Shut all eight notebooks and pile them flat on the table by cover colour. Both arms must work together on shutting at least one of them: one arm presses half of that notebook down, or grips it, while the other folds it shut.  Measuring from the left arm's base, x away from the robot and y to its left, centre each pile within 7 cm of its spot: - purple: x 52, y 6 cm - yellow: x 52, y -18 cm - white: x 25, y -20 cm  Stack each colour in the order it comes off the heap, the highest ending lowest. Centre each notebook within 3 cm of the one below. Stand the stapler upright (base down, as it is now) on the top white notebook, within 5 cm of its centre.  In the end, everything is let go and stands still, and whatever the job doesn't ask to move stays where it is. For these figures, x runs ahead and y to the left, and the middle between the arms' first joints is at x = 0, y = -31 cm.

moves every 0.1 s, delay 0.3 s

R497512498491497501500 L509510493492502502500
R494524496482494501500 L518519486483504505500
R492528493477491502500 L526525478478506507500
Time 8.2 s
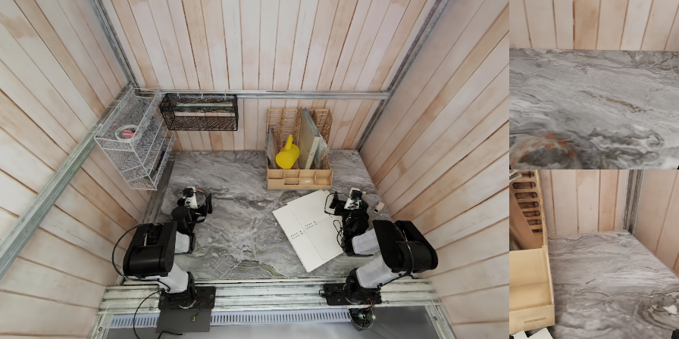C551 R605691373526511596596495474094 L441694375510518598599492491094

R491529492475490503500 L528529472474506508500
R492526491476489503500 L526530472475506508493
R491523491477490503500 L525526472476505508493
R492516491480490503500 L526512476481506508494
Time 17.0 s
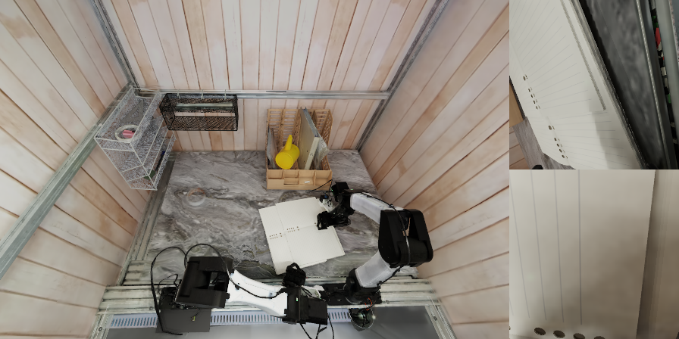C551 R581718345482598498596519522075 L538706297523568570477573436058

R485503486495501508500
R485503486495500508500
R500500500500500500500
hold
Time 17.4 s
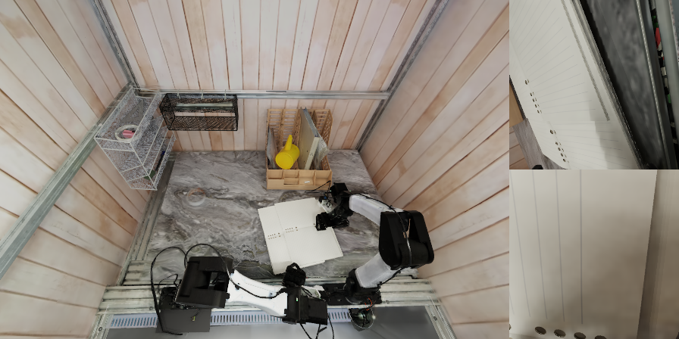C551 R580718344481598498596519520075 L538706297523568570477573436058

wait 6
R500473486496502499489
R500445473493504497489
R494421467498509493482
R489411466505513489487
R486415467512514486481
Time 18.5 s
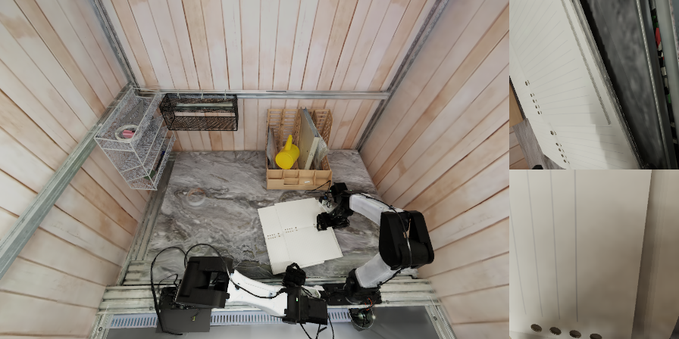C551 R580715342482598495596519519068 L538706297523568570477573436058

R486421471516515484487
R486423477520514484481
R487421483524513484487
R463418488525500495482
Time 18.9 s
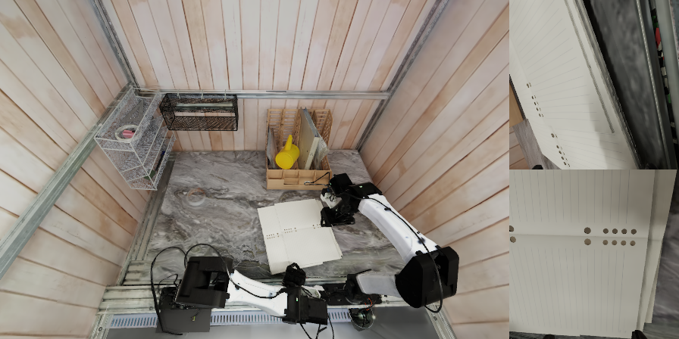C551 R572687335488599507598510517044 L538706297523568570477573436058

R440415491526488505488
R455444499518491505493
R481475505510499502500
R505498510505506498500
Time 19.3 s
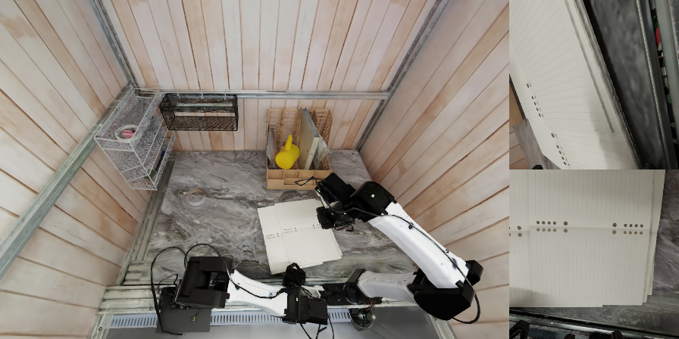C551 R558659327493595529597499524020 L538706297523568570477573436058

R507500510504506498500
R504499510505505499500
R503498510505505500500
R501499509504504500500
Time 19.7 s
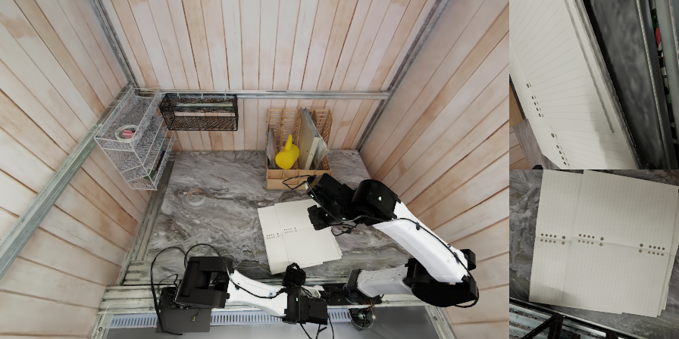C551 R549650324487592536594500533017 L538706297523568570477573436058

R499499507503502501500
R498499505
R497498503
R498498501
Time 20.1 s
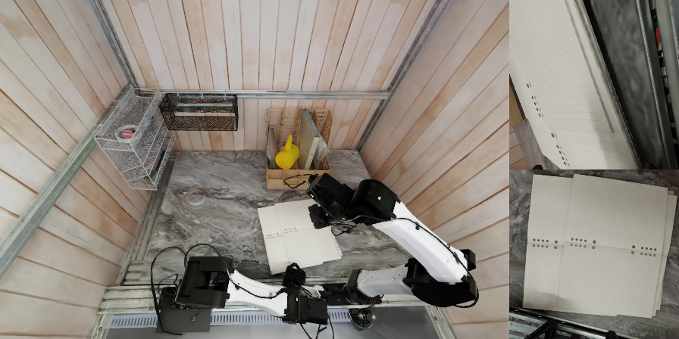C551 R551650326490592539595498530017 L538706297523568570477573436058

R499499500
R499499500
hold
hold
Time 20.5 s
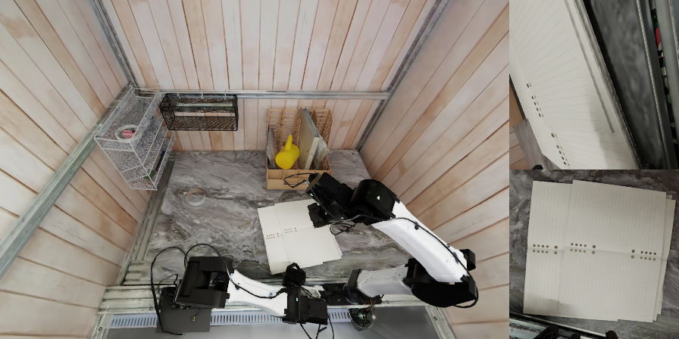C551 R550650327489591540596498529017 L538706297523568570477573436058

hold
R488512513499478499500 L523501497
R476524527499457497500 L545503495
R472538538498443494500 L547515493
R467542542499434493500 L532531493
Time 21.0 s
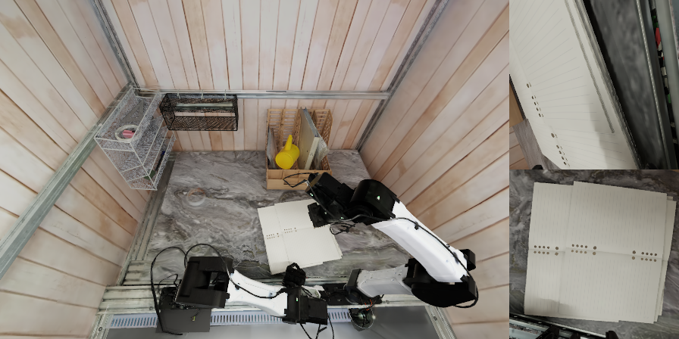C551 R550650328489591540595498530017 L538706297523568570477573436058

R471547542496438492500 L508530496501500505500
R479550540494443491500 L503521496501500504500
R486551537492449490500 L505509497
R490551534490452489500 L506505497
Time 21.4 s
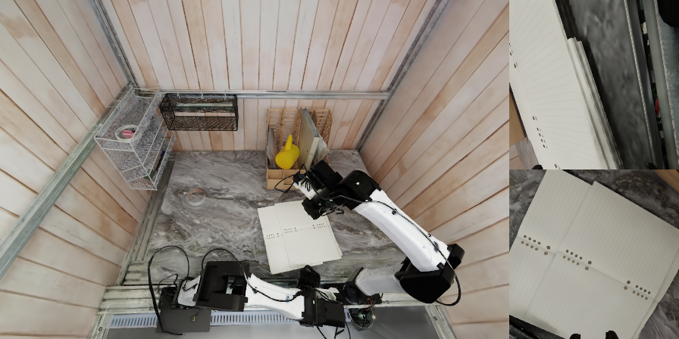C551 R547662340483594529574493567017 L550709296524568570478574436058

R491546534489453490500 L505505498
R492544533487454491500 L505505497
R494544531485456491500 L503506498
R496546528483458490500 L502505499
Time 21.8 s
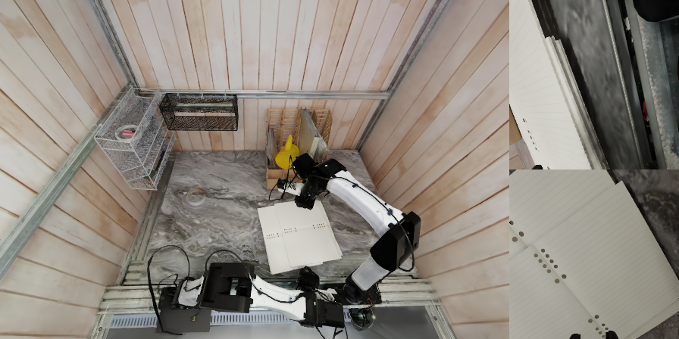C551 R546680354488599511536494593017 L550711296523568570476573436058

R494547530487464492500 L501502499
R492547533490471493500
R498544521491484495500
R503542510492495497500
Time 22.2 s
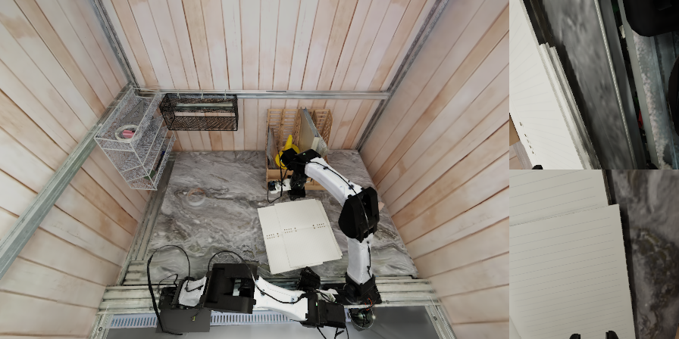C551 R542695370496600498497502600017 L551713296522568570476573436058

R507529496492499497500
R504516494494500499500
R500510492494499499500
R500510490494499499500
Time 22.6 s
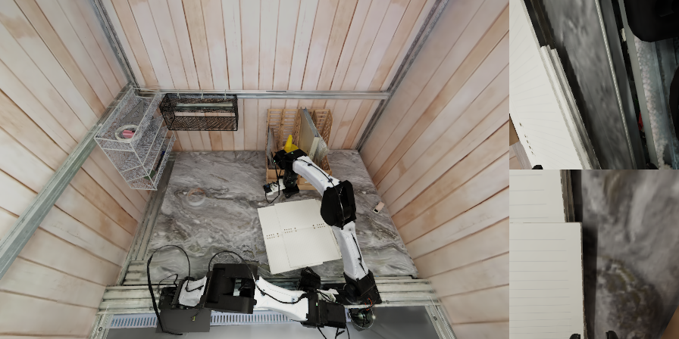C551 R541708380501600494482507598017 L552713296523568570477573436058

R500510490493499499500
R500510490493499499500
R500509490494499499500
R499504491495500500500
R499498494497500501500
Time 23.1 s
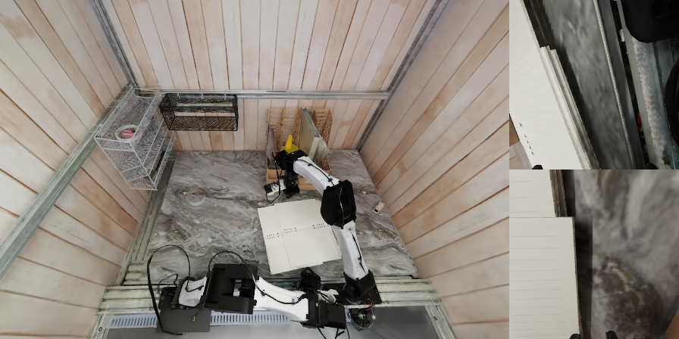C551 R542710381502600493482507598017 L552713295523568570477573436058

R500498496
R499498498
R499498499
R498498500
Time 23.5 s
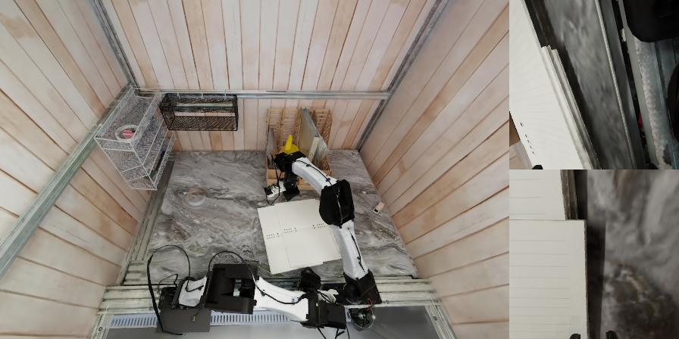C551 R542712378503599489482512598017 L552712296523568570477574436058

R499498501
R500498501
R500498502
hold
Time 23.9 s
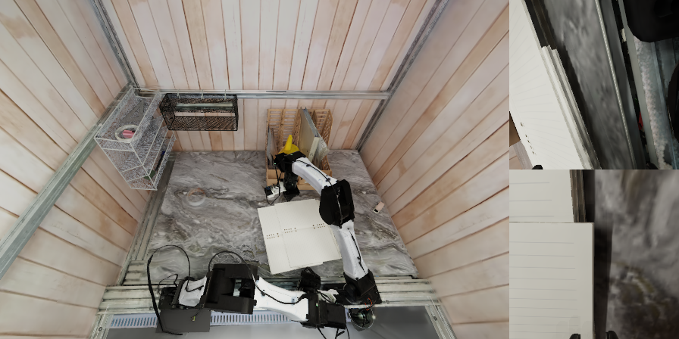C551 R542712378502599488482512598017 L552712296523568570477574436058

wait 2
L499503500
L499506500
L498509500
L497512500
L497513502
L496515505
L496514508
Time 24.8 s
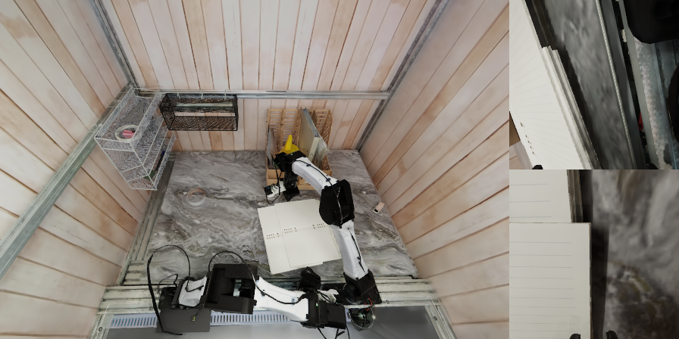C551 R542712378502599488482512598017 L552712296523568570477574436058

L496512510
L496510508
L496510510
L496510512
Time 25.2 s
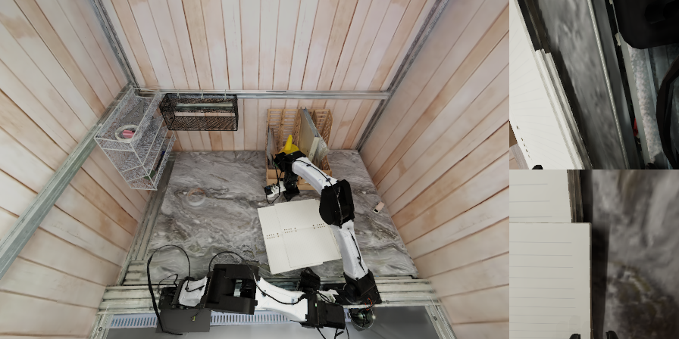C551 R542712378502599488482512598017 L552714296524567570478574436058

L495510513
L495511514
L496509511
L497507507
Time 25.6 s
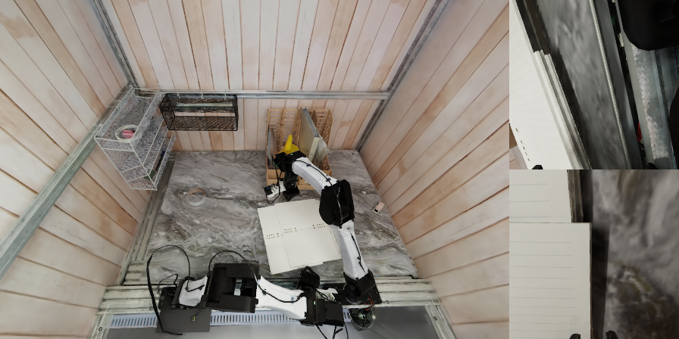C551 R542712378502599488482512598017 L552715297524567570478574437058

L497507505
L496507505
L496507505
L496507505
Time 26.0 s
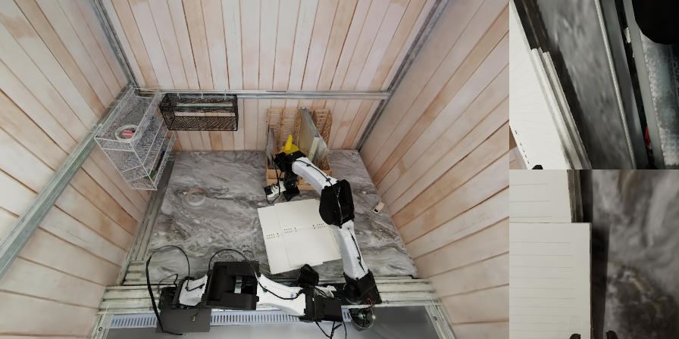C551 R542712378502599488482512598017 L552716299524567570477574437058

L496506505
L496505505
L496506505
R511508501 L496505505
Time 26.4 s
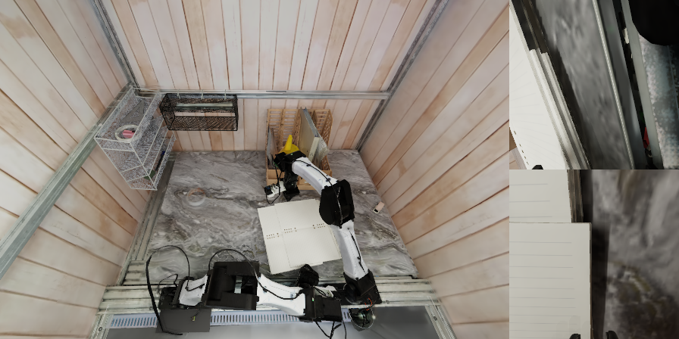C551 R542712378502599488482512598017 L552716299524567570477574437058

R523517503500501500500 L496506505
R520522502 L496505505
R513515506503501501500 L496506505
R503505508505499501500 L496505505
R501505507505499500500 L496505505
R501505502504499500500 L496506505
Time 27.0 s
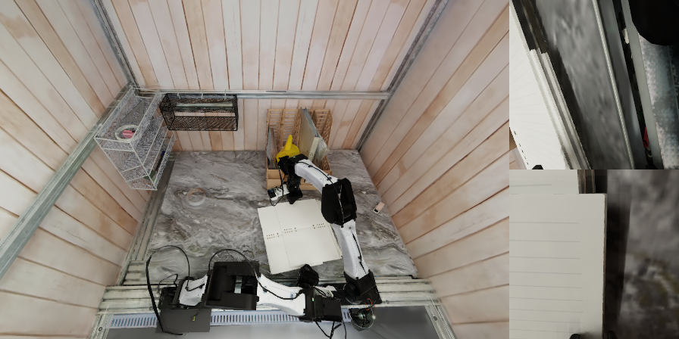C551 R547717377502599484484516597017 L552716299524567570477574437058

R501506498504499500500 L496506505
R502506494504499500500 L496505505
R503506490 L496506505
R503507486500500498500 L496506505
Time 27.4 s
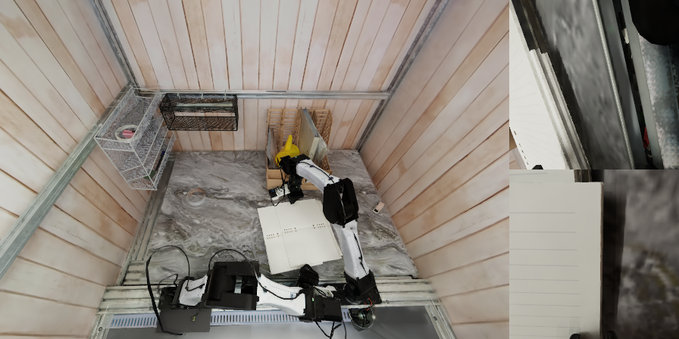C551 R548717377501599486484514598017 L552716299524567570477574437058

R503507484498500498500 L496505505
R502507482496500497500 L496505505
R503507478494500497500 L496505505
R503508470492500496500 L496505505
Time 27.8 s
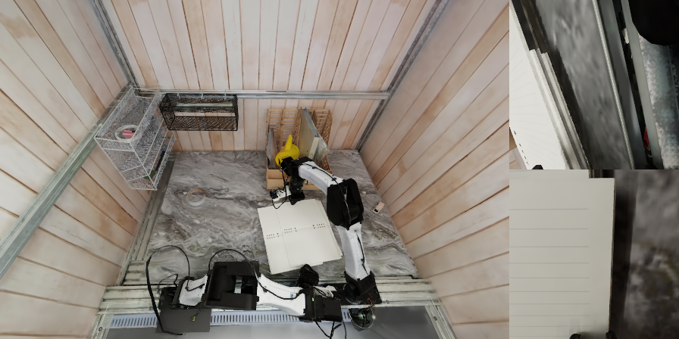C551 R548717376500599489483510598017 L552716299524567570477574437058

R504507462491500496500 L496506505
R504506457491500496500 L496505505
R504506458492500497500 L496505505
R503507465493501498500 L496506505
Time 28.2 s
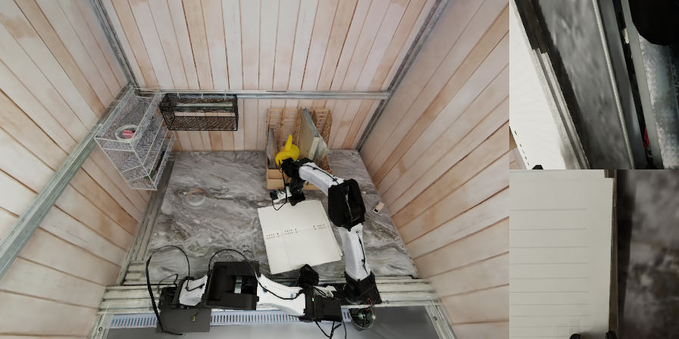C551 R548717374500599489483511598017 L552716299524567570477574437058

R502507470494501498500 L496506505
R501507474495501499500 L496505505
R501507474495501499500 L496505505
R501507473494501499500 L496505505
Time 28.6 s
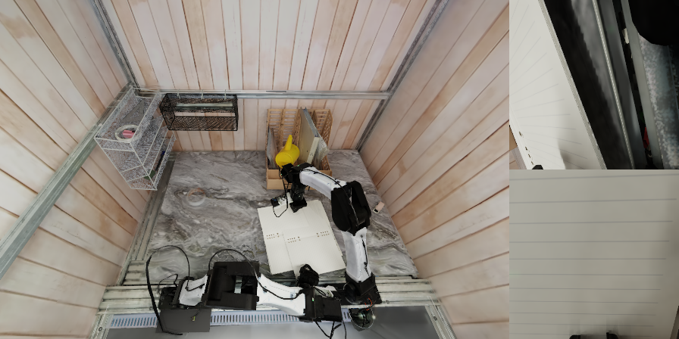C551 R549717365502599486482514597017 L552716299524567570477574437058

R501507470493500498500 L496506505
R501506470492500498500 L496505505
R502507467491500497500 L496505505
R502506465490500497500 L496506505
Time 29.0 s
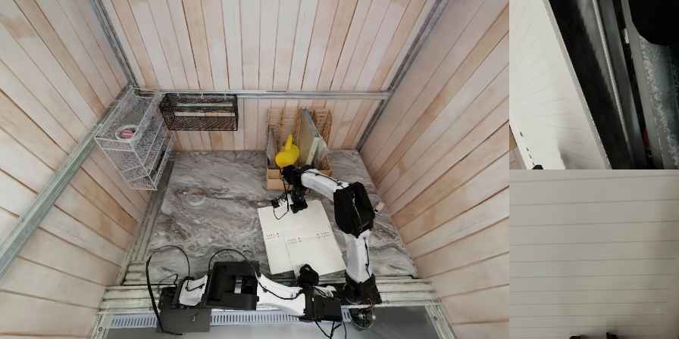C551 R549717365501599489483511598017 L552716299524567570477574437058

R502506466490500498500 L496506505
R502507468490500498500 L496506505
R503507471490500498500 L496505505
R503506473490500498500 L496506505
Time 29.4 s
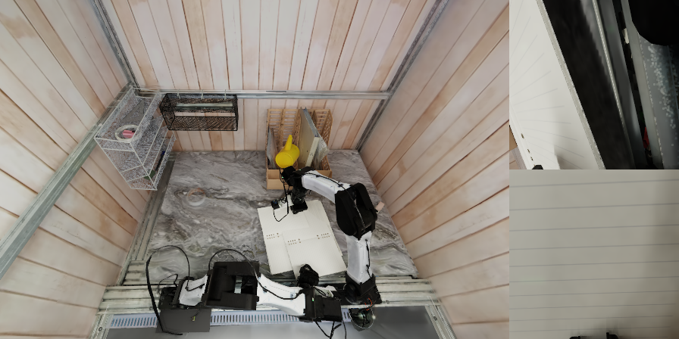C551 R549717363501600491483509598017 L552716299524567570477574437058

R500500500500500500500 L496505505
L496505505
L496506505
L496506505
L496506505
L496505505
L496506505
L496505505
L496505505
L496505505
L496505505
L496506505
L500496502499501500500
L505486499500502499500
L515470498500507489500
L526454498501512479500
L525445498501514473500
L524440499501514469500
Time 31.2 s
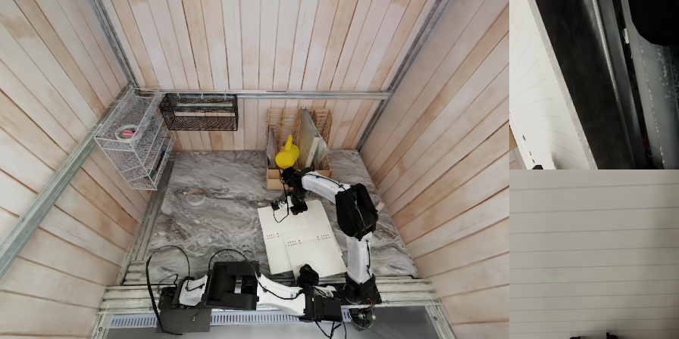C551 R549717362501600491483509598017 L552716299525567570476574437058

L519446501501514470500
L514453501501514472500
L511458501501514473500
L510458500501514473500
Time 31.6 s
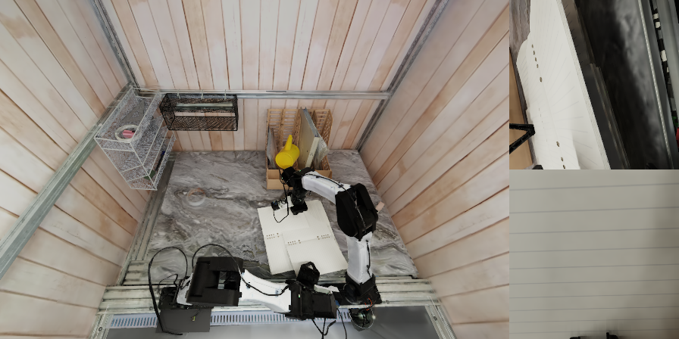C551 R549717362501600491483509598017 L554706299544559567483579441058

L510457500501514472491
L510456499501514471491
L511457498501514470486
L511459497501515470491
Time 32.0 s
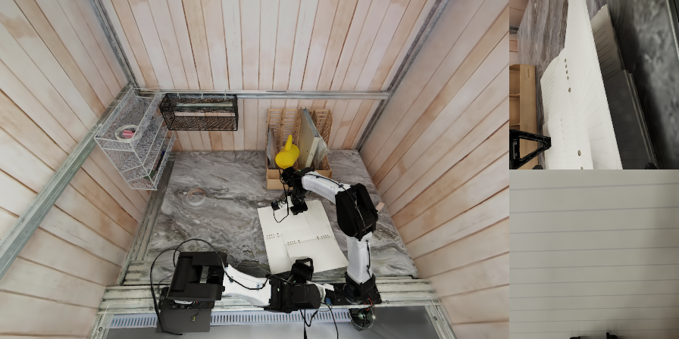C551 R549717362501600491483509598017 L553701301561549562491582444056

L510459498502515469485
L509458500502515469489
L505474505502511476483
L501493509501508484489
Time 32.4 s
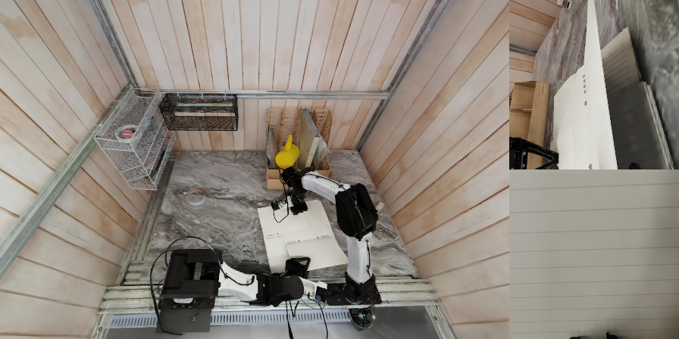C551 R549717362501600491483510598017 L552698302575537556500584445038

R502475491499509500500 L499510503500505495475
R504450483497519500500 L497517497499502502481
R501434480501534503500 L501505493500502500495
R499427475505545507500 L501495500
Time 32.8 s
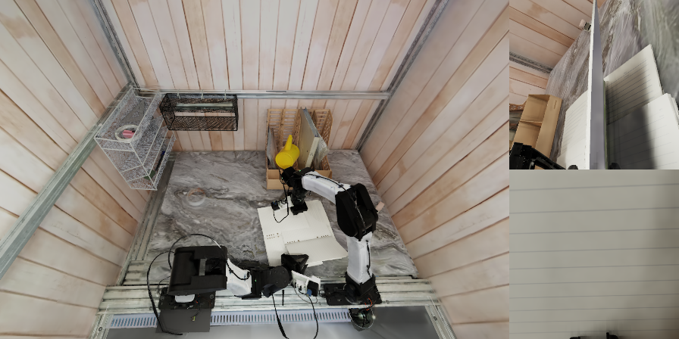C551 R549717362501600490483510598017 L550697306582525551509583445013

R500432476510549508500 L502495500
R503441473510550507500 L502495500
R506449471508550506500 L501489501
R507452472509549506500 L500483502
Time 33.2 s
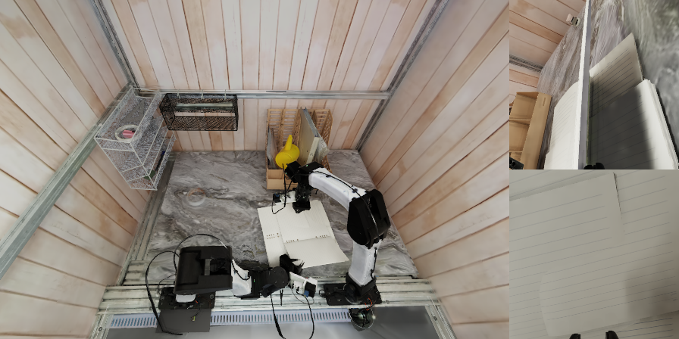C551 R549699357496600493513507599017 L550701306582528550505583445002

R510452473510549505500 L499478503
R514452474512550504500 L498473503
R517452476513550503500 L499475503500501496499
R519454477514550503500 L501478502500501496499
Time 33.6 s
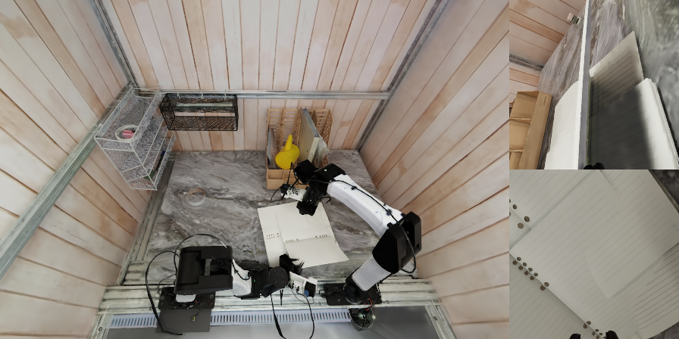C551 R550682346489599506554501584017 L549701306582528550505583445002

R519454480515549503500 L503484501500502496499
R518450484518548503500 L503485499500502496499
R502446488519532508500 L504483499500502495499
R487444489519515511500 L504482499500502495499
